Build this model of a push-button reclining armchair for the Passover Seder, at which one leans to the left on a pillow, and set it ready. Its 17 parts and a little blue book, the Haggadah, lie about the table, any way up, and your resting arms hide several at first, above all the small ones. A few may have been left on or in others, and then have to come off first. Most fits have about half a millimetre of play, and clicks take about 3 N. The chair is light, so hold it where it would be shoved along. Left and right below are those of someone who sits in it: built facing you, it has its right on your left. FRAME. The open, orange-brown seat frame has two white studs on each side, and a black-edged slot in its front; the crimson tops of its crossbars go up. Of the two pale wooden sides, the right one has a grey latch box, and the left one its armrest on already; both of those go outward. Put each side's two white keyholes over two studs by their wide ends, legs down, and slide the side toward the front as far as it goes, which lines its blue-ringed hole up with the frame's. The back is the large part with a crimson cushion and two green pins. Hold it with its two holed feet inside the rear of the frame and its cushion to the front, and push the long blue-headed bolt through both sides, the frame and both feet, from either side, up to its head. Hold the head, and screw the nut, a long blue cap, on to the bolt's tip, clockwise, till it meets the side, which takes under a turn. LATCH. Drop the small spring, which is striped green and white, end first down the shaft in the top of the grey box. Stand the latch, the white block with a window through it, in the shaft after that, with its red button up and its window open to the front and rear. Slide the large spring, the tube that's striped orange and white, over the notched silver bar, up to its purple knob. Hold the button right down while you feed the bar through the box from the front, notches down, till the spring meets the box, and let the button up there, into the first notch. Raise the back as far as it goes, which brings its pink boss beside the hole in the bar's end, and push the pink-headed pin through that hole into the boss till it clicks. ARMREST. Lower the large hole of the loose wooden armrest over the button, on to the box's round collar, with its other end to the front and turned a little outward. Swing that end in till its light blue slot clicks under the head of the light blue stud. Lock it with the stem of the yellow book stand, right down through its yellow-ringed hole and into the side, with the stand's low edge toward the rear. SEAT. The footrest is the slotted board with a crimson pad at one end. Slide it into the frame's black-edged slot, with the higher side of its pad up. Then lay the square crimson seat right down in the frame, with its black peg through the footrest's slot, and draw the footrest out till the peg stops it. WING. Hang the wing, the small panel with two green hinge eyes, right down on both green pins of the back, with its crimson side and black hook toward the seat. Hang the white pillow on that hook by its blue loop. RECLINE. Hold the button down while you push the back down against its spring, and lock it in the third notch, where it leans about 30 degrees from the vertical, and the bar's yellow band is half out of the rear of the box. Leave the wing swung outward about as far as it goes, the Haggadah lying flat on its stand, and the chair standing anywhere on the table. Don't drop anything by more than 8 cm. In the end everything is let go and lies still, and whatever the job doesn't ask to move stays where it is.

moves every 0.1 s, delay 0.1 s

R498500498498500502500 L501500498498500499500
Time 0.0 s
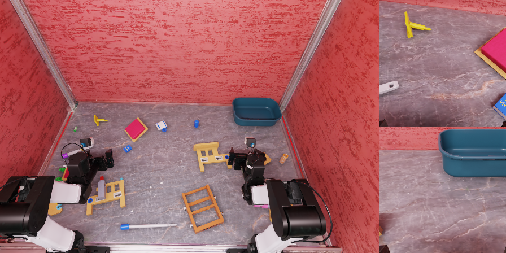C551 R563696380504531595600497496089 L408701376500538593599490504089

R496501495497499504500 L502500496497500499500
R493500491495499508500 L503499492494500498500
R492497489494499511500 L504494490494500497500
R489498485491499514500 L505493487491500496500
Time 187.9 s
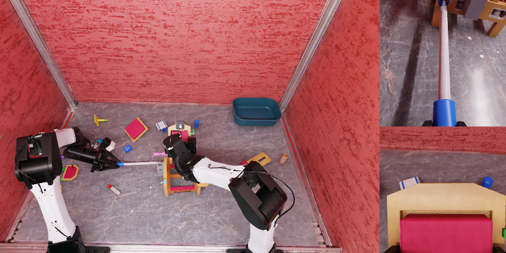C551 R494685385492543590600500509070 L431705362589544492504475403017

L505500498
L505499499
L505499496499497500490
L505499495499496500490
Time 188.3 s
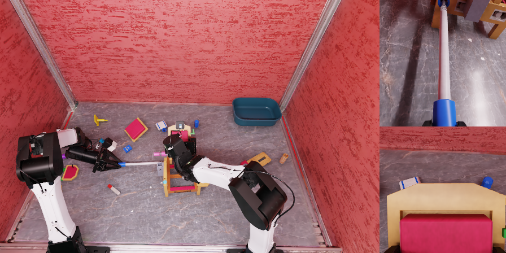C551 R494685385493543590600500509070 L432705362590544492504474404017

L504502496500497499490
L502504500501499498490
L502503504501502499490
L502501508500505500490
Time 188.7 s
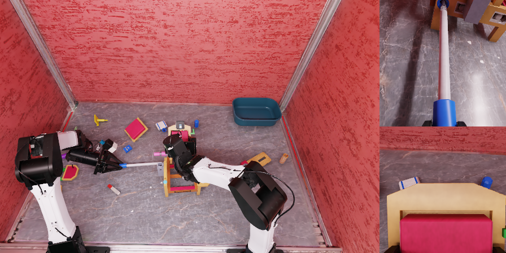C551 R495685385493543590600499508070 L433706361590543494506474404017

L503498507499504503490
L503494503497503505490
R499498499 L503494494496498505490
R499498499 L502494490497495505490
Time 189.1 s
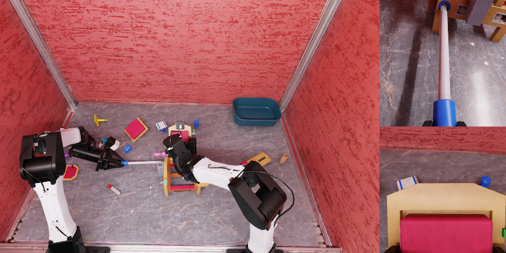C551 R495686385494543590600498508070 L435705364590544491502475403017

R499498500 L501498489498493502490
R499498500 L500503492500493500490
R499498500 L500507499500497497490
R498498499 L500508503500500496490
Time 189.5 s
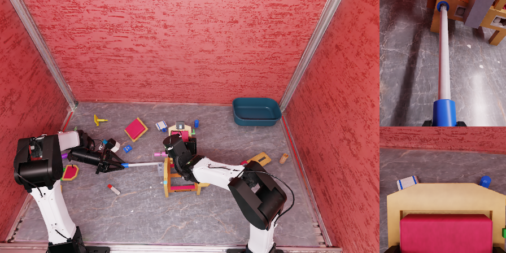C551 R495686385494543590600498508070 L436705361590544495507473404017

R499498500 L501506507500504498490
R499498500 L501504509499506500490
R500498500 L502499507499505503490
R499498500 L502495503499503506490
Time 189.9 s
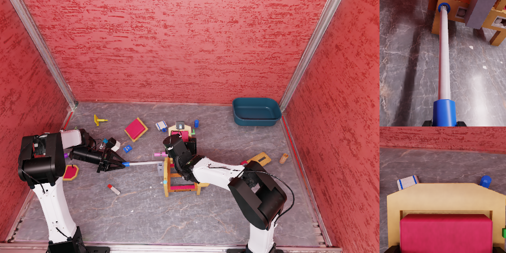C551 R495686385494543590600498508070 L436705363590543492504475403017

R498498499 L503495496498499505490
R498498499 L503495492498496504490
R498498499 L501495492499495504490
R499498499 L499500494499496502490
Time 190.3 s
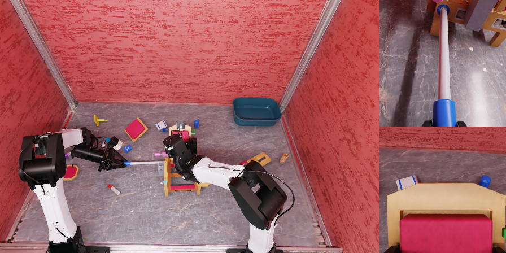C551 R495686385493543590600498508070 L438704363589544492505474404017

R499498499 L499504497499497499490
R499498500 L499505498
R500498500 L500504500499499499490
R500498500 L502504501499501500490
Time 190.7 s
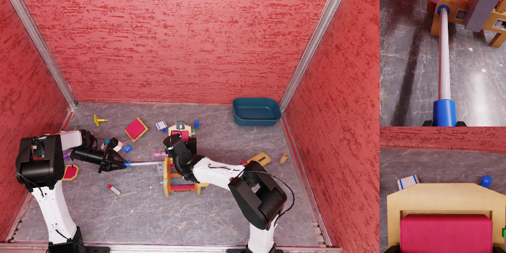C551 R495686385493543590600499508070 L438704362589545494506474404017

R500498500 L501503501
R500498500 L501503501
R500498500 L500504500
R500498500 L500504499
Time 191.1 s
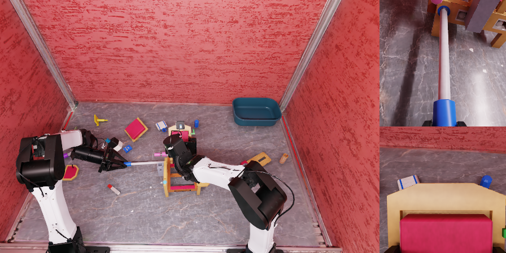C551 R495686385493543590600499508070 L438704362589545494506475403017

R500498500 L500504499
R500498500 L500504499
L500504499
L499503499
L499502500
L499502500
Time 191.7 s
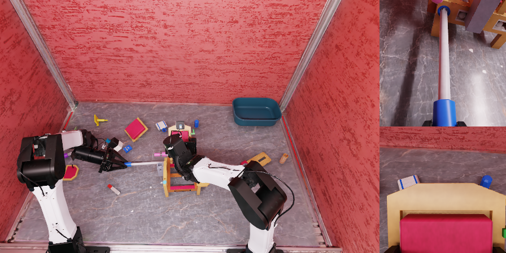C551 R495686385493543590600499508070 L438705362590544493506474404017

L499502500
L499502500
L499502500
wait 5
L501501499
L502501498500498501490
L503503499501499499490
L504506500501499497490
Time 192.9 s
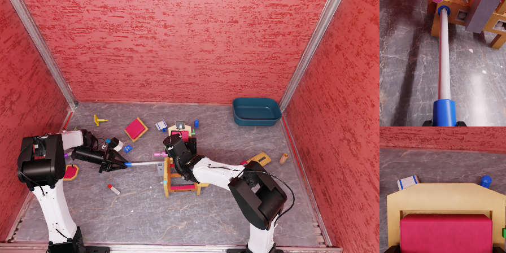C551 R495686385493543590600499508070 L439705362590543493506473404017

L503504504501503499490
L503503507501505500490
L503498507501505503490
L503494503501503506490
